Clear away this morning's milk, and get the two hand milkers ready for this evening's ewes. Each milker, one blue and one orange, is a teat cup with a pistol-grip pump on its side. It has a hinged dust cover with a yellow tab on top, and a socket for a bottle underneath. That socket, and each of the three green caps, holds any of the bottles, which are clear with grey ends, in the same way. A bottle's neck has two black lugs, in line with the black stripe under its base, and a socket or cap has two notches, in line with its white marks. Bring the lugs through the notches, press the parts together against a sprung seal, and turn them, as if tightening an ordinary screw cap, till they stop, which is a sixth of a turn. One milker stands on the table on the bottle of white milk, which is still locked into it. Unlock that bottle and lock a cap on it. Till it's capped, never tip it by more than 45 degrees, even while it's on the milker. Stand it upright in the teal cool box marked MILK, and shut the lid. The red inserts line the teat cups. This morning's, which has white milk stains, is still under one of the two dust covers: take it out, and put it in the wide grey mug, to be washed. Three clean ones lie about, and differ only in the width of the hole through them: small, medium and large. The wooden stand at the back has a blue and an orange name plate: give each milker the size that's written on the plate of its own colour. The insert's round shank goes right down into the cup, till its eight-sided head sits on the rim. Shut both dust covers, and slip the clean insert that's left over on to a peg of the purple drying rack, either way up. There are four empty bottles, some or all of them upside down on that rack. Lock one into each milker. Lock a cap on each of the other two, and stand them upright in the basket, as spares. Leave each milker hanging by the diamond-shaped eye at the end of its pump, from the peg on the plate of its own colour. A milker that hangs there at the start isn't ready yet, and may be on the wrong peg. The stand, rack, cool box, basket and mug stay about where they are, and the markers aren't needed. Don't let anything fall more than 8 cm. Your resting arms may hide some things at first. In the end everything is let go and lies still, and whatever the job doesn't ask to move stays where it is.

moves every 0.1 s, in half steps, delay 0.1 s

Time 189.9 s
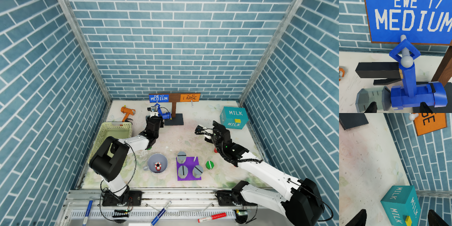C550 R566668369495541591537416540072 L480672398502529596600495499048

L445516442439522541500
L443512441438524540500
L441510449436528535500
L441510455435530534500
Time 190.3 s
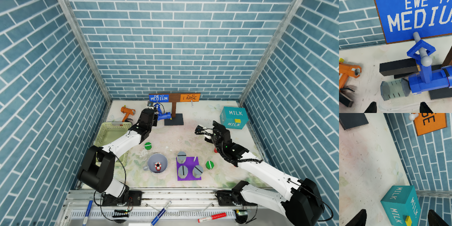C550 R566668369495541591537416540072 L472666396504546589599510491048

L439510473439528527500
L442516484442526521500
L456536487445522516500
L456558496445518513500
